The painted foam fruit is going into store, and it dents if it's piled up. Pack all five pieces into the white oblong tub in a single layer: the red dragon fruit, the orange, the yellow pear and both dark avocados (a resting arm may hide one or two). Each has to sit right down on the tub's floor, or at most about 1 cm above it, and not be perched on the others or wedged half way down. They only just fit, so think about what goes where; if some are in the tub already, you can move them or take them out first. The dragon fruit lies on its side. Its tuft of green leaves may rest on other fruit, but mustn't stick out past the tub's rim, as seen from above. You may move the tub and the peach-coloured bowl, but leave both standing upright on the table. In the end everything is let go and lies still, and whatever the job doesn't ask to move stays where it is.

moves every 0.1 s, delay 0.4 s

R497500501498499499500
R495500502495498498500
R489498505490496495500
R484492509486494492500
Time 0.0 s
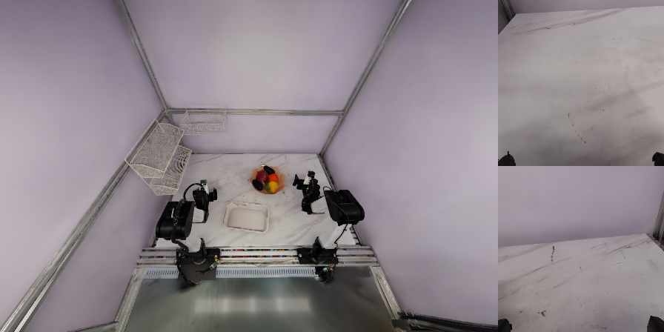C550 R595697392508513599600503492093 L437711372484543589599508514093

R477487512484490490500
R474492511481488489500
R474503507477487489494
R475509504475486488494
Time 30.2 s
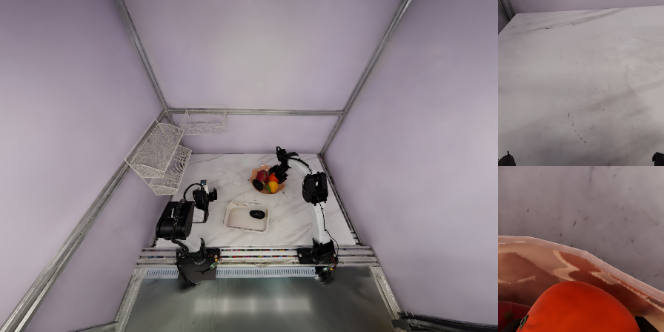C550 R550715398472596506565524428074 L437711372485543589599508513093

R501490502
R503478503
R503468504
R504462504
R507463502
R507463496499499499500
R506464490499498498500
R500462479500498496500
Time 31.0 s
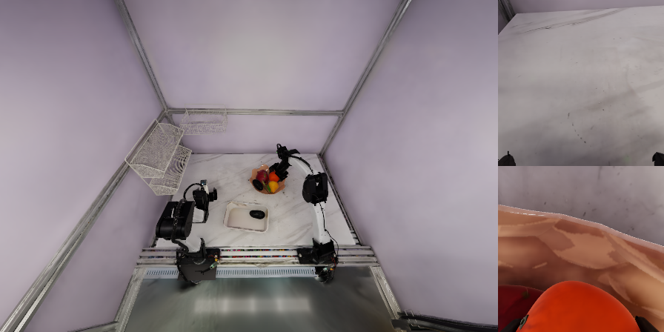C550 R550708399472596508565525428074 L437711372485543589599508513093

R495460472503497494500
R489469463502498493500
R482470456502498494500
R483474460503499495500
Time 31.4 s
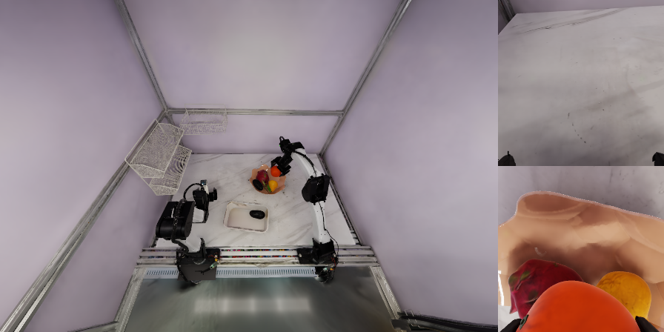C550 R552695400472595511564527428074 L437711372485543589599508513093

R484484464502500496500
R486493466501501496500
R484496465500502496500
R482495464501502496500
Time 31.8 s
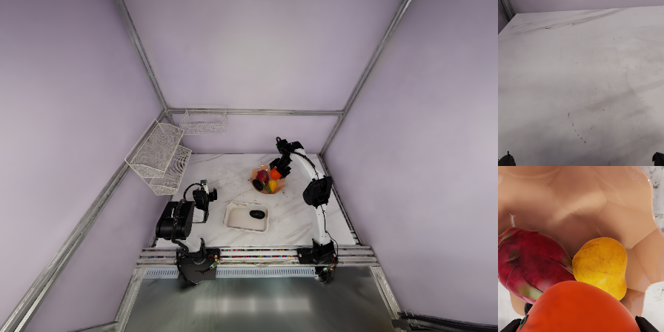C550 R547688386480598507569519431074 L437711372485543589599508513093

R481493464501502497500
R482493463501502497500
R483494463501502497500
R483495462501502497500
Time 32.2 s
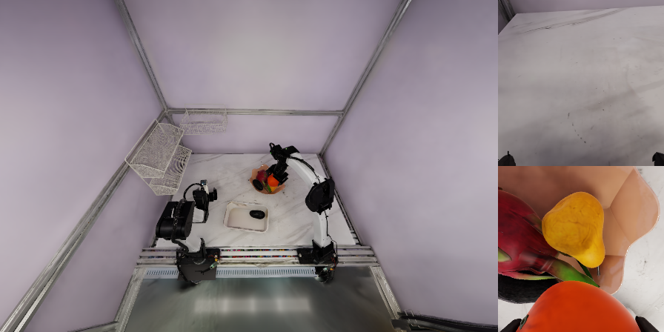C550 R542691374486599501571511430074 L437711372485543589599508513093

R483495461500502497500
R483495461500503497500
R484496461499503496500
R485497460499503496500
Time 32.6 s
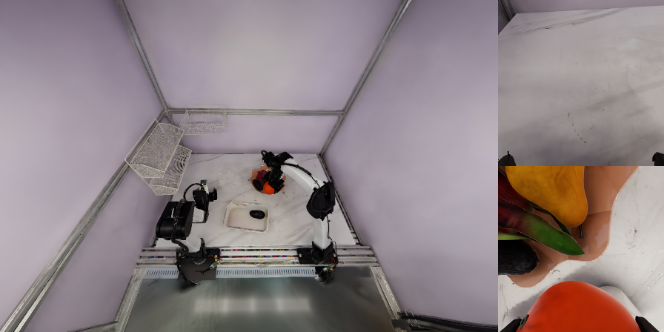C550 R536692362490600499572506431074 L437711372485543589599508513093

R486498458498503496500
R487498457497503495500
R488497457497503495500
R494495470499503497500
